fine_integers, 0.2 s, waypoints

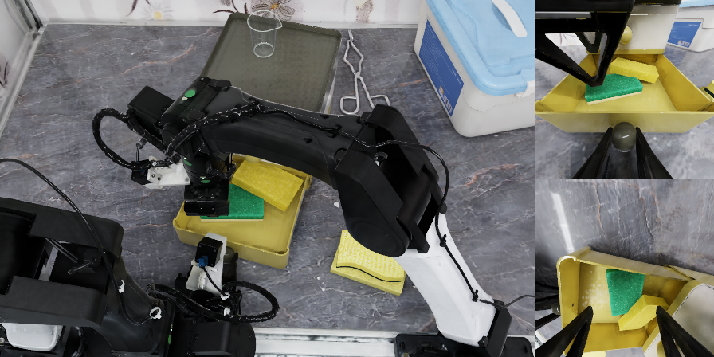R 246 87 90, 17 1 -99, 99 2 17, 79. L 148 65 32, 92 -23 -32, -24 -97 -1, 29. Camera -146 -26 773, 52 3 -85, 4 -100 -1
24580,8692,9002,21191,21595,1898,7949,14769,6536,3187,24290,-3119,17457,2901

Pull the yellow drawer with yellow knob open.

24009,7291,8481,21136,21761,942,8030,14767,6439,3171,24174,-3068,17596,2454
